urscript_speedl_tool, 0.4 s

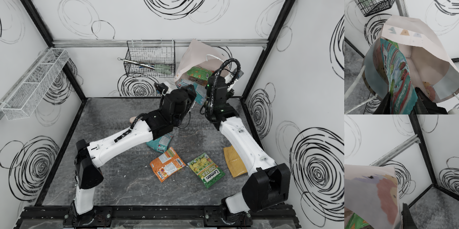R 226 472 581, 44 9 89, 78 45 -43, 4. L 74 477 526, 37 10 92, 28 -96 -1, 28. Camera 879, 0 77 64, 100 0 0

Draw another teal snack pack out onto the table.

speedl(in_tool([0.000, 0.003, 0.001, 0.00, -0.01, -0.01]), a=5) # right
rq_move(251) # right
speedl(in_tool([0.000, 0.018, -0.100, 0.00, -0.02, 0.00]), a=5) # left
rq_move(186) # left
